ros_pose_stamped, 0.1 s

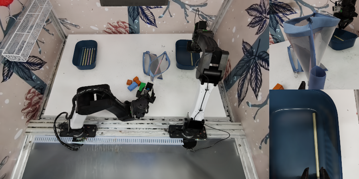R 518 -399 101, 41 -18 -90, -16 -98 12, 15. L 233 -101 137, 94 -35 -5, -35 -93 -11, 14. Camera -198 -36 882, 47 3 -88, 1 -100 -2
right_pose: {position: {x: 0.5183, y: -0.3992, z: 0.1012}, orientation: {x: 0.972, y: -0.065, z: 0.214, w: 0.077}}
right_gripper: {position: 0.0150}
left_pose: {position: {x: 0.2327, y: -0.1009, z: 0.1365}, orientation: {x: 0.706, y: -0.168, z: 0.683, w: 0.083}}
left_gripper: {position: 0.0142}

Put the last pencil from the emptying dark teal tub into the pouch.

right_pose: {position: {x: 0.5328, y: -0.4106, z: 0.0918}, orientation: {x: 0.967, y: -0.044, z: 0.237, w: 0.085}}
right_gripper: {position: 0.0160}
left_pose: {position: {x: 0.2326, y: -0.1009, z: 0.1367}, orientation: {x: 0.706, y: -0.168, z: 0.683, w: 0.083}}
left_gripper: {position: 0.0000}
